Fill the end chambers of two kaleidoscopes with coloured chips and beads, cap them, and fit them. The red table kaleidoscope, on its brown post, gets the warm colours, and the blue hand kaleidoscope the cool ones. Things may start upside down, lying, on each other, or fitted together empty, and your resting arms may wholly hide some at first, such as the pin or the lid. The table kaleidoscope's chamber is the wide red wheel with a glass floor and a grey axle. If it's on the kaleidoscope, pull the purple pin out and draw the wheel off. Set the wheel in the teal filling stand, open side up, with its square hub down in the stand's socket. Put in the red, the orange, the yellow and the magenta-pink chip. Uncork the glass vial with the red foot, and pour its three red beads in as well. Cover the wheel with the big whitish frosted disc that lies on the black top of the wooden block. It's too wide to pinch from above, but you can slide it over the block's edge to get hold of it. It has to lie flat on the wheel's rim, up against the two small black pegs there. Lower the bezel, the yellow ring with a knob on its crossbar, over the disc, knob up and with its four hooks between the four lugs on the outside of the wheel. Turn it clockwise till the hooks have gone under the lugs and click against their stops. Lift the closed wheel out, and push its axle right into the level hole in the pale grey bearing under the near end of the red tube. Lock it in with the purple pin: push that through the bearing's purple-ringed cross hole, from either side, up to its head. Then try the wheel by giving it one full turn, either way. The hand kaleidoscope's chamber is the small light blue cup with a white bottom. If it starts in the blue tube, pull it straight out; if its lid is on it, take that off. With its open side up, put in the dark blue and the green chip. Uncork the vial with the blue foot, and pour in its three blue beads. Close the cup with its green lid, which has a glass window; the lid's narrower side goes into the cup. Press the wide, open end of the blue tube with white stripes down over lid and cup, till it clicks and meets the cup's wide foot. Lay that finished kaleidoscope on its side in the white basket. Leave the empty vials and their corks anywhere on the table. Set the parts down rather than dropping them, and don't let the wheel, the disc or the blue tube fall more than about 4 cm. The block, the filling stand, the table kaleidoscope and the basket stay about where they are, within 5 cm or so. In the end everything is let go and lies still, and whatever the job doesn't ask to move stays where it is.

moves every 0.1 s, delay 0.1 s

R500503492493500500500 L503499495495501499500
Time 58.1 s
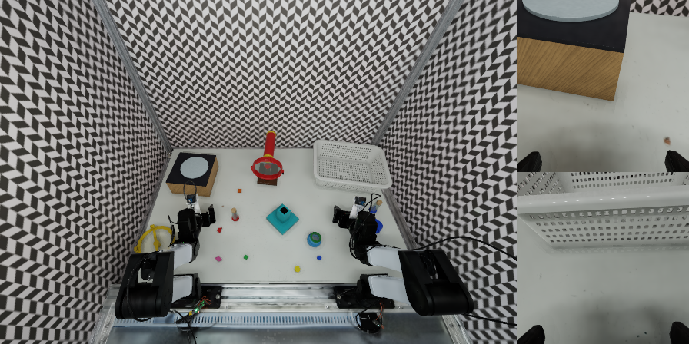C552 R596705362507543590599507489094 L438706362496543590600495507093

R501506485486500499500 L506497490491503498500
R493492478482497498500 L515476491494510497500
R485479475480493496500 L524456496499517496500
R468484459472485494490 L539457490501528497500
R457500442463479490490 L548469482499536498500
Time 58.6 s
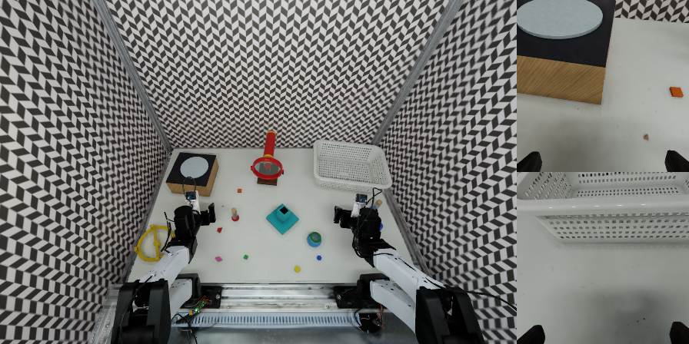C552 R591694357502551586600506495090 L443694360508542590600492495093

R450516432456475488487 L552480476497540500500
R450519428454474487492 L554480476498543501500
R457514435459478488491 L551475479501541502500
R463509442464481489494 L548473481503538502500
R473506453471487491494 L540476483504532502500
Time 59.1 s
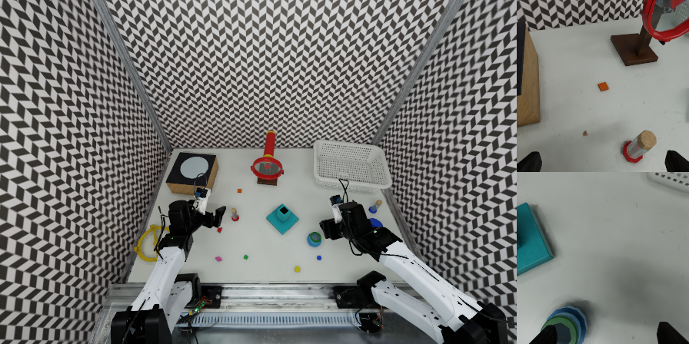C552 R568694339483581556596500529074 L457687354543543579589492456093

R479503462477490493500 L533480486503527501500
R487499473485494495500 L524486490502520501500
R491497482489496497500 L518488493502515501500
R496497489493499498500 L512490495503510501500
R498497493496500499500 L508490497503507500500
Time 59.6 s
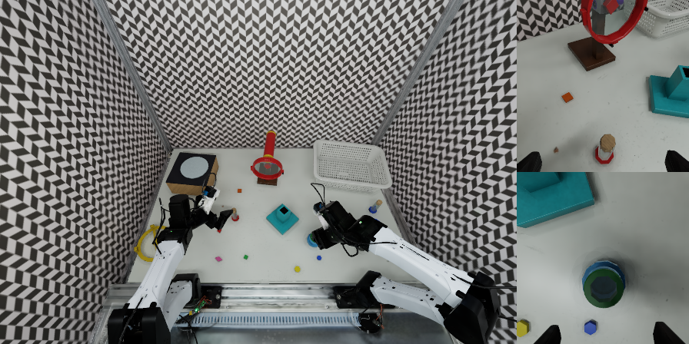C552 R560697329484593533591501541070 L466682350560543567576494435093

R499496495 L506491498502505500500
R499496497 L505491499502504500500
R500495498 L504491499502504499500
R499495498 L504490500502503499500
R499496498 L503491500502503499500
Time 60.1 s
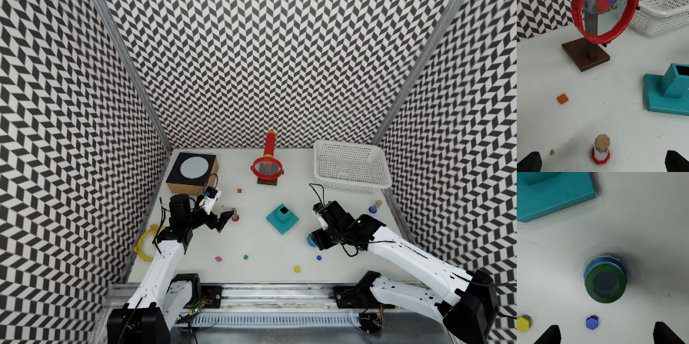C552 R560697327485594531591501541070 L467682350562543565574495433093

R499497499 L502495500
L501498500
hold
hold
hold
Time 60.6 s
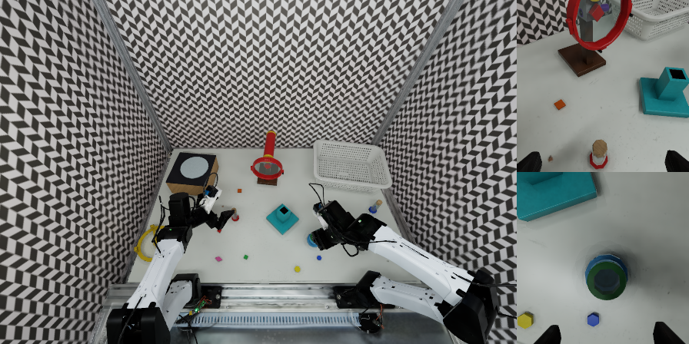C552 R560696327485594530591501541070 L468680350564541564572495431093

hold
R497503506496495498500
R494505512492490496500
R494518516490488495500
R496530515490488494500
R498532508494490496500
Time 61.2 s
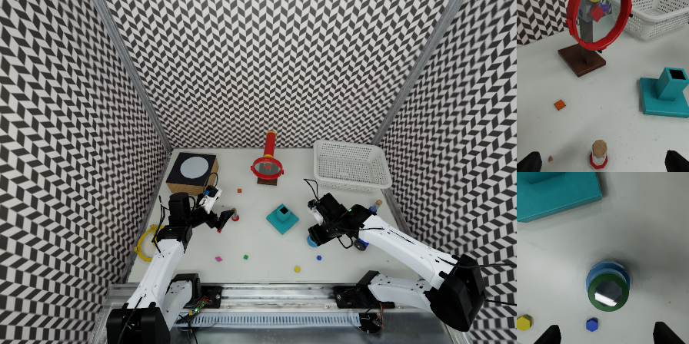C552 R558700331489597520588501547070 L468680350564541564572495431093

R497528506497493499500
R500524503499495500500
R503525500498497499500
R504521498
R504515498
